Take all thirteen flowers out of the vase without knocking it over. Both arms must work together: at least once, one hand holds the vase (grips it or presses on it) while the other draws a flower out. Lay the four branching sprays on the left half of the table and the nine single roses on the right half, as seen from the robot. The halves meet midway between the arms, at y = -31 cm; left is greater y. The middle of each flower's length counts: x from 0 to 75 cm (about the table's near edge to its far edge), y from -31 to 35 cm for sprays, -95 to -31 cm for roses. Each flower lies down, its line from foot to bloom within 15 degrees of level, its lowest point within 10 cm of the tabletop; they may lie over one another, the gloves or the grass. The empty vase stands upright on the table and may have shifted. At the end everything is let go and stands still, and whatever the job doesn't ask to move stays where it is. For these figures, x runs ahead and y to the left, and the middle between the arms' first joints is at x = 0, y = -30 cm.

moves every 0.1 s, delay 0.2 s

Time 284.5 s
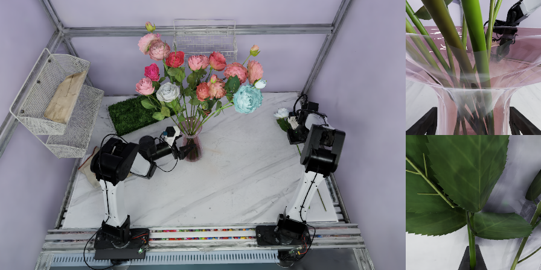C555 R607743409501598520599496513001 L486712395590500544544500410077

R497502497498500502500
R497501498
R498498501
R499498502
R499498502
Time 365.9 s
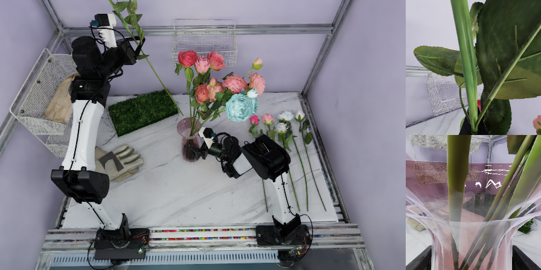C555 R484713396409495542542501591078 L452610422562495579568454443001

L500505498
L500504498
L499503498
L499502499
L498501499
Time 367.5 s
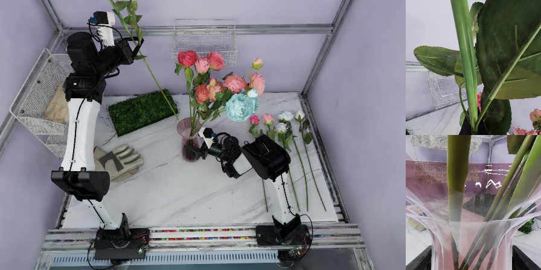C555 R484713396409495541541501591078 L451611418563504578571455445001

L488562499480492510499
L487557493483493510499
L486547489487494510499
L486541487489494510499
L488525490493496508499
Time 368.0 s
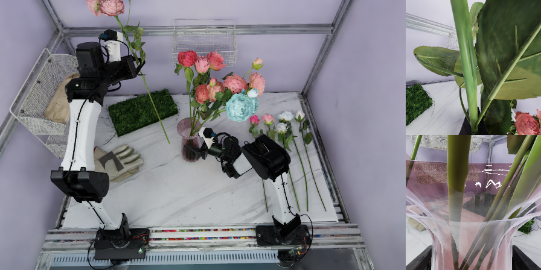C555 R484713396409495541541501591078 L448635419555532577579452463001

L488527491492496508499
L487532492491496509499
L485542491488496510499
L488532492491497508499
L486532492490497508499
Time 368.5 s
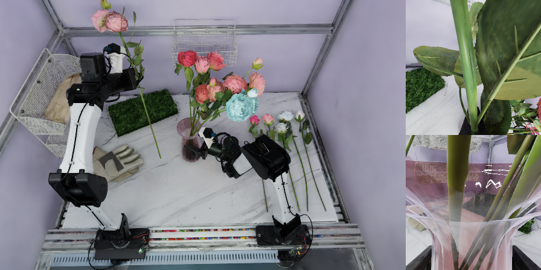C555 R484713396409495541541501591078 L444650416548548573586456473001

L485534492490497508499
L484541491487497509499
L487533493490498508499
L487534493489498508499
L485539494487498509499
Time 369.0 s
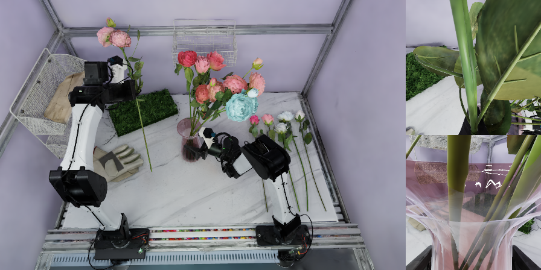C555 R484713396409495541541501591078 L439661413542561567590461479001

L483548494484497510499
L481555495482497511499
L480559494480498511499
L480556494480498511499
L480554492481498511499
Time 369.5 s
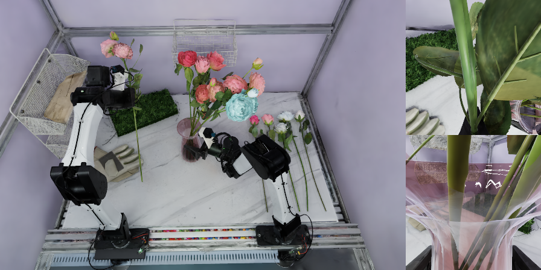C555 R484713396409495541541501591078 L434674411535573558593467486001

L480554491481498511499
L481551490481498511499
L480553490481498511499
L480554490480498511499
L480553489481497511499
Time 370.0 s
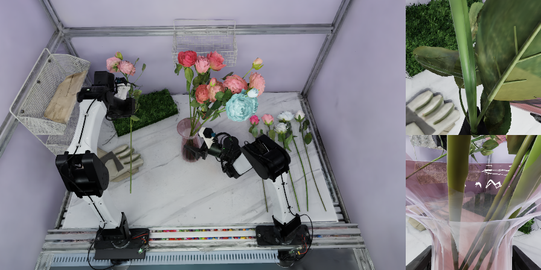C555 R484713396409495541541501591078 L427692410524588541597476493001

L481554488481497511499
L481555487481497512499
L481555487482498512499
L486542489486498509499
L488542489487498508499
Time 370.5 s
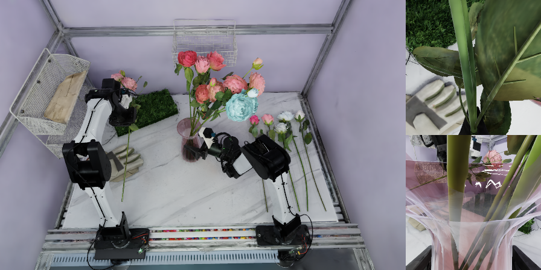C555 R484713396409495541541501591078 L422708408514596526599486498001

L488541491488498508499
L489544492488498508499
L491537493490499507499
L493532493492499506499
L495527494494499505499
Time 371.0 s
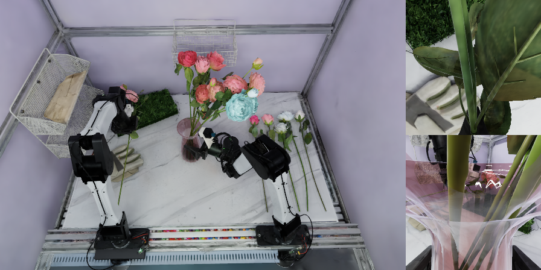C555 R484713396409495541541501591078 L419722406507599514600493500001

L496527494494499505499
L497528494494499504499
L498525494494499504499
L498521494494499503499
L499519494495499503499
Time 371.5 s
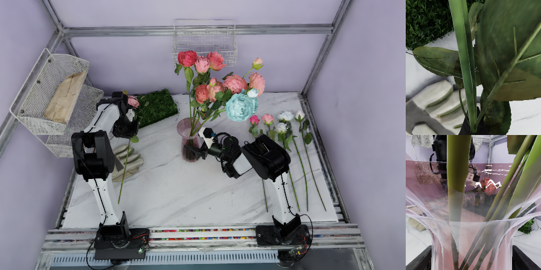C555 R484713396409495541541501591078 L418728406504599512600496501001

L499520493494499503499
L499521492494499503499
L499521492494499503499
L499518491494499503499
L500514491494499502499
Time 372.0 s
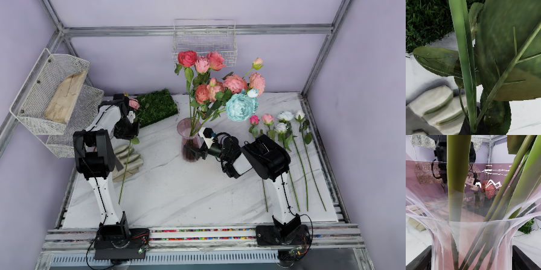C555 R484713396409495541541501591078 L417732406503599511600497501001

L499512492495499502499
L500512492495499502499
L500512491495499502499
L500512491494499502499
L499510491495499502499
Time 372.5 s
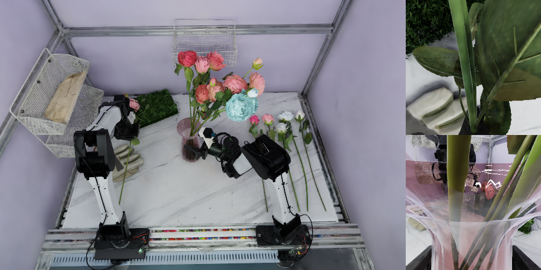C555 R484713396409495541541501591078 L417733406503599511600497501001

L500507493496499501499
L501502495
L501500498
L501499499
L501499499
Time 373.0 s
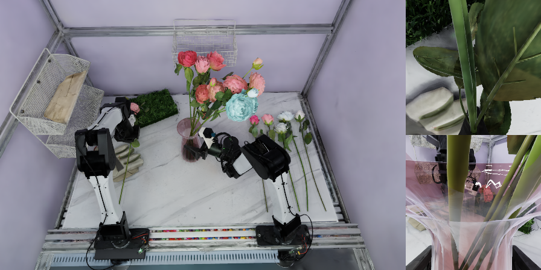C555 R484713396409495541541501591078 L416736405501600507600499502001

hold
hold
hold
hold
L500499502500500500525
L500499501500500500525
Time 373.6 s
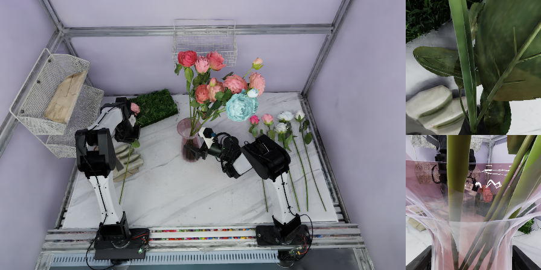C555 R484713396409495541541501591078 L417736404501600507600499502001

L500499502501500500518
L500499502
L500498502
L500499502
L501486501503502499500
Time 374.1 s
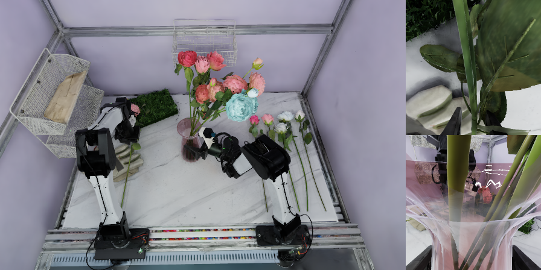C555 R484713396409495541541501591078 L417736404501600506600499502025

L502474500505505499500
L506455499510509497500
L510438498516514495500
L516430497520517494500
L521435494520519493500
L527450490517520492500
L531460489516521492500
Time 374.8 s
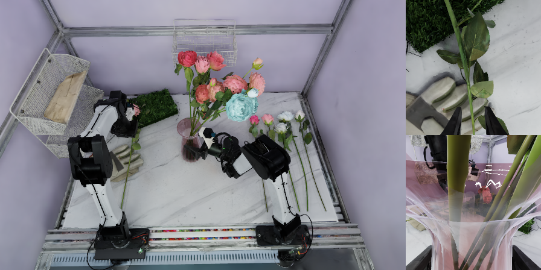C555 R484713396409495541541501591078 L420714404507597525599497487025

L536464491517522492500
L538461493519522492500
L541458495521522491500
L543458495522521491500
L546460494522521491500
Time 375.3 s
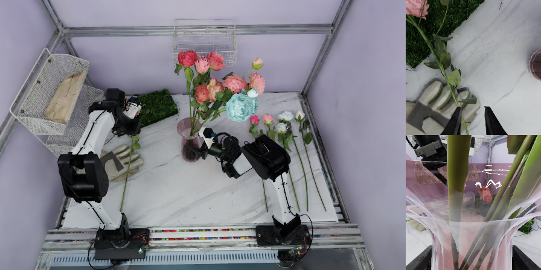C555 R484713396409495541541501591078 L431703400520591537594494466025

L548460494522521491500
L550459493522521491500
L550458493523521491500
L551458491523521491500
L551458490523520491500
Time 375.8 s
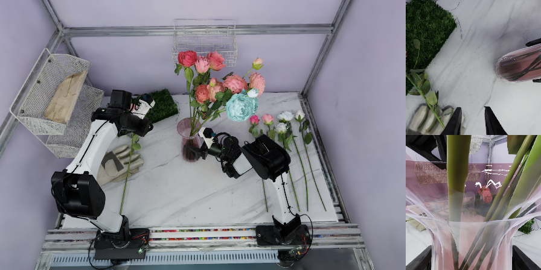C555 R484713396409495541541501591078 L449691396537579549582496443025

L550459489523520491500
L548459488524520491500
L544460488524520491500
L541459488524520491500
L537460489525520490500
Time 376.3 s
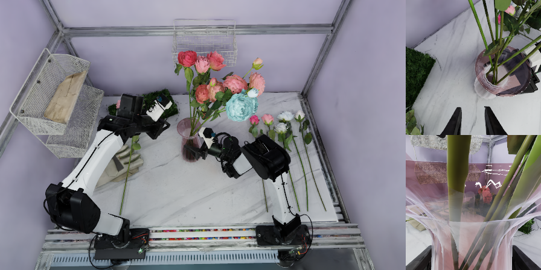C555 R484713396409495541541501591078 L468680391555564553567505426025

L535461488525520490500
L531463487525521490500
L529463487526521490500
L526464488526522490500
L525465487526522490500
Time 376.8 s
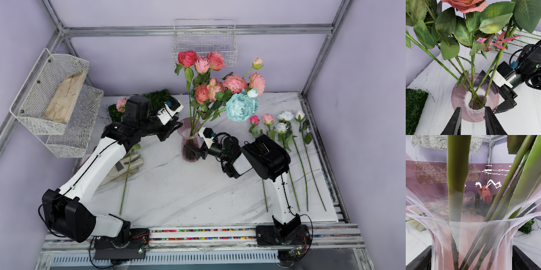C555 R484713396409495541541501591078 L481671387573546551549518414025

L524467488526522490500
L522470488525521490500
L518474489522518492500
L516479492518514493500
L514484494515512494500
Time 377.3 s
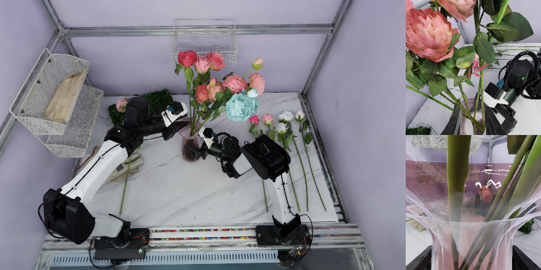C555 R484713396409495541541501591078 L487664384585530543533533412025

L514490496512510495500
L513493497511509496500
L513493497511509497500
L511493497510508497500
L507493496509507497500
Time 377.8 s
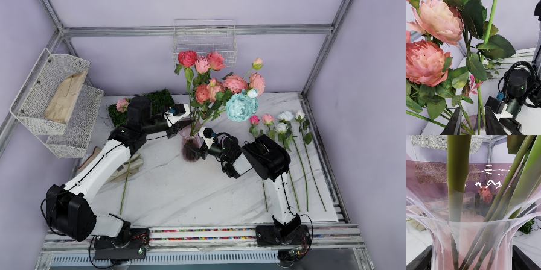C555 R484713396409495541541501591078 L491663385589524539528539412025

L505492496508505497500
L503492495507504497500
L502494495506504498500
L502495495505504498500
L502495495505504498500
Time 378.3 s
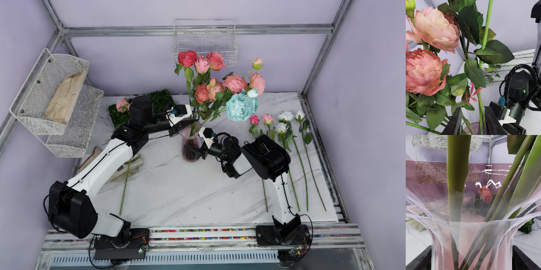C555 R484713396409495541541501591078 L493662385590521537526542413025

L501496496504503498500
L500496497503502499500
L500496498
L499496499
L499497499
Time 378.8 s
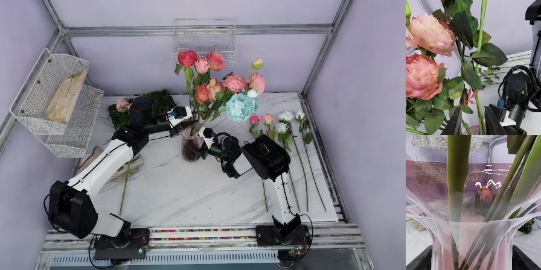C555 R484713396409495541541501591078 L494662384592519535523545414025

L499497500
L499498500
L499498500
L499498499
L499498499
L499498499
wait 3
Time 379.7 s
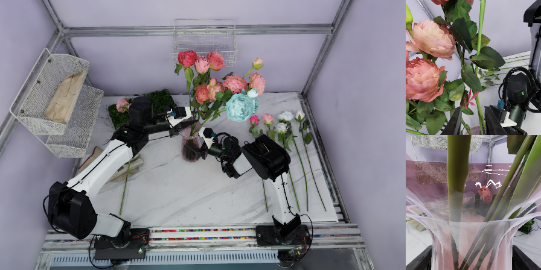C555 R484713396409495541541501591078 L494661383592518535523546414025

hold
L507497500501504496500
L513493499502509491500
L519492500503513488500
L524496501502515487500
L534500503501512490500
L541500503501510492500
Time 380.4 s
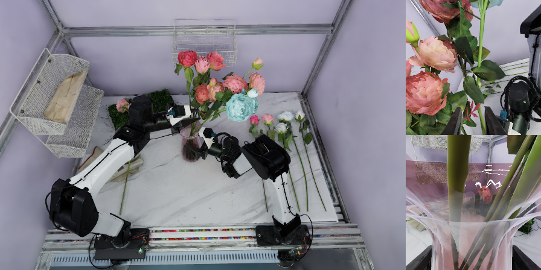C555 R484713396409495541541501591078 L497658384596509527520547414025

L541497504501506494500
L535493508501503495500
L525490510502499496500
L519493511501498497500
L511497510500497498500
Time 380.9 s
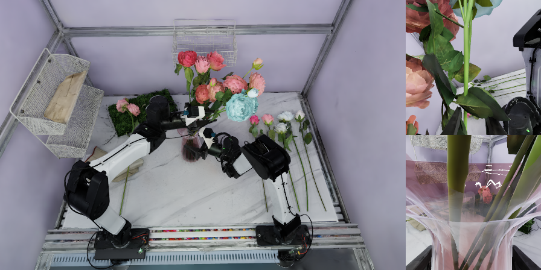C555 R484713396409495541541501591078 L511659383599503516513547413025

L507500510499497499500
L504501509499497500492
L504501508499498500492
L504502508499498500495
L504503507
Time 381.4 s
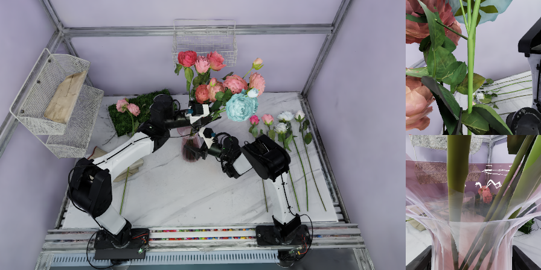C555 R484713396409495541541501591078 L513657384599501517514548413018

L504504506
L503503504
L501500502499500499482
L500498501500500499482
L500498500500500499495
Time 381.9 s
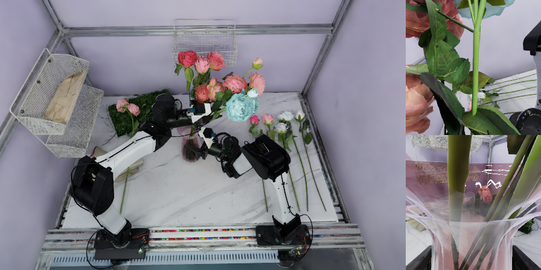C555 R484713396409495541541501591078 L514658386598502519515547413005

hold
hold
hold
L502488497
L505478494
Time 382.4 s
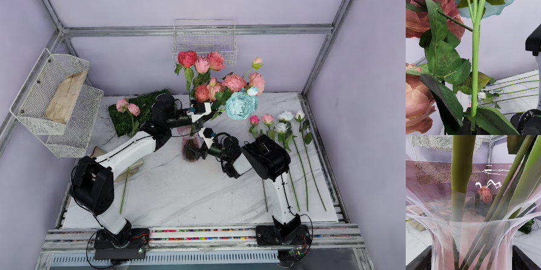C555 R484713396409495541541501591078 L514658386598502519517546413003

L504459490501501498498
L501448486501500496498
L491440482502500493498
L483433478503499490498
L475428474503499488498
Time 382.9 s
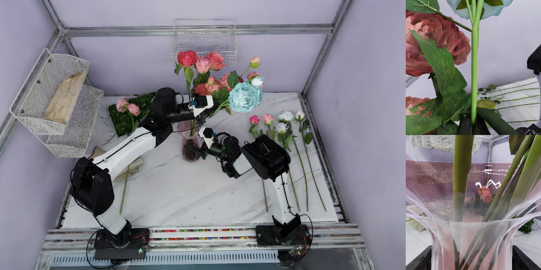C555 R484713396409495542542502591078 L516646384598498518517546413003

L471425473503499487498
L475427475502499490498
L481430478501499493498
L487438482500499497498
L492448484
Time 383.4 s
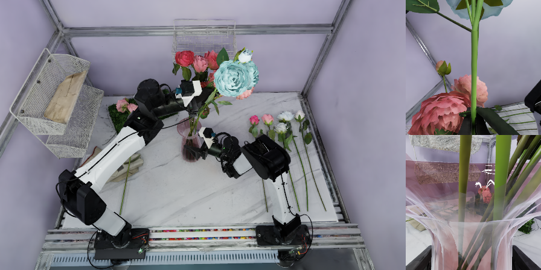C555 R484713396409495541541502591078 L510614375597481516523548415002

L497459488497498502498
L502471494495498504498
L504494503493497506498
L505510508492497506498
L504520510493497506498
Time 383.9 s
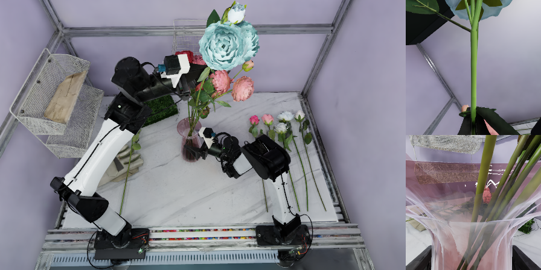C555 R484713396409495541541502591078 L507593368596477515525549417002

L504517508495497505498
L503513506497498504498
L502512505498498504498
L501509504498498503498
L501507503
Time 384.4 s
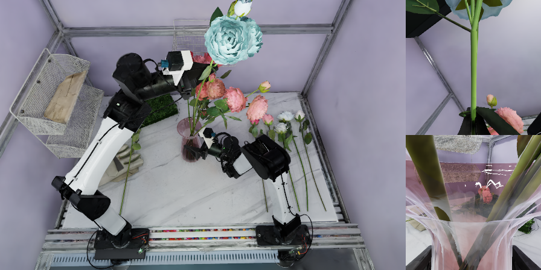C555 R484713396409495541541502591078 L508596370597481517525546415002

L501504502
L500502501
hold
hold
hold
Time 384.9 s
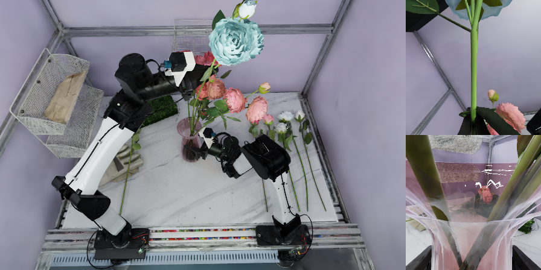C555 R484713396409495541541502591078 L508598371597483519525546415002

L496497498497496502498
L492495498495491504498
L479495497491486506498
L466495497490482506498
L455502500489481507498
L449506500489481506498
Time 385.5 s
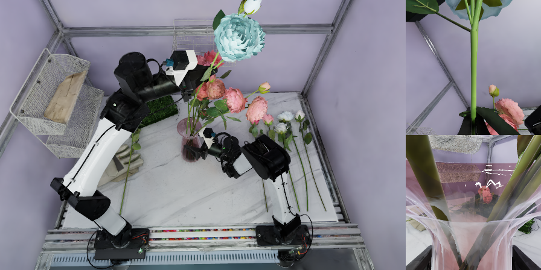C555 R484713396409495541541502591078 L506599371595491530531540414002

L452505502491483505498
L455509503491485504498
L458516505490487504498
L458521508489487504498
L459523508489487503498
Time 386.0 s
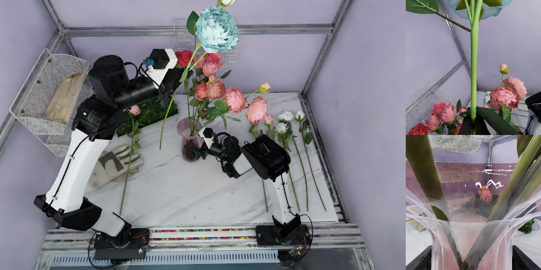C555 R484713396409495541541502591078 L489602373587502550546533418002

L460522507489488502498
L460522506489488502498
L472512502493492500498
L474514502493493500498
L473517504492492500498
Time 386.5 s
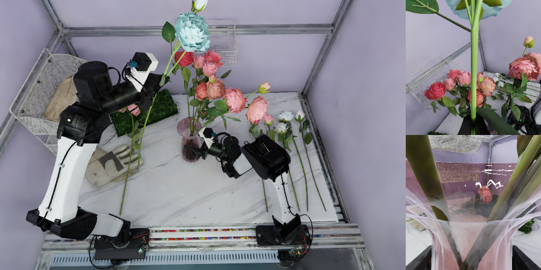C555 R484713396409495541541502591078 L473613379576515564560524423002

L467521507491490500498
L477513503494493500498
L479514502494494500498
L477516504494493500498
L471523509492490500498
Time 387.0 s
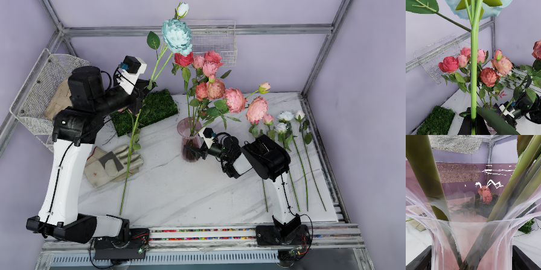C555 R484713396409495541541502591078 L463622383567525570568518429002

L479516505494493500498
L481516506495492500498
L480518508495491501498
L474525513493488501498
L480515509496491500498
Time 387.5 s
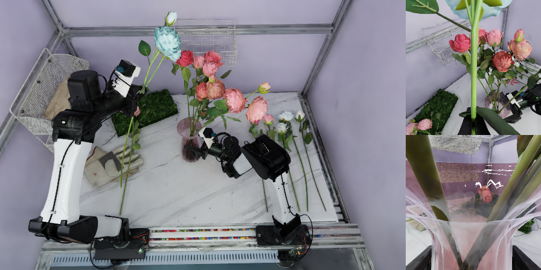C555 R484713396409495541541502591078 L453634388556536574576511436002

L481516510496490501498
L481519513495490501498
L477526517493487502498
L482518514495490501498
L483521516495489502498
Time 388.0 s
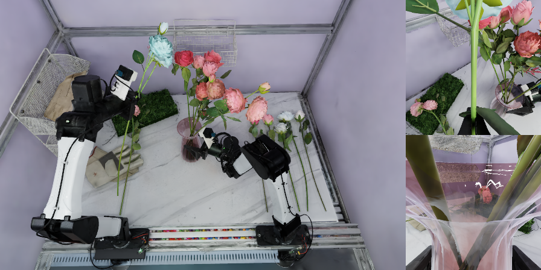C555 R484713396409495541541502591078 L447643392546544577583509445002

L483525518495488502498
L481531522494486503498
L485521519496490502498
L486519521497489503498
L487519521498489503498
